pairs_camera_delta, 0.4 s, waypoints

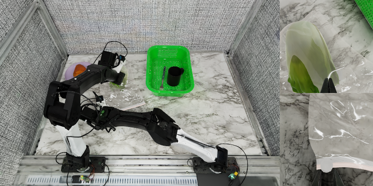R -188 125 949, -12 -3 99, 97 -21 11, 15. L -112 -85 973, 29 4 95, 87 39 -29, 0. Camera 863, -3 -56 -83

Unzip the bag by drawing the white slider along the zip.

R: position x=+19 y=-6 z=-1 rotation rx=+0.0 ry=+0.3 rz=-0.7 grip=-15 | L: position x=-2 y=+9 z=+3 rotation rx=-1.8 ry=-0.1 rz=+0.2
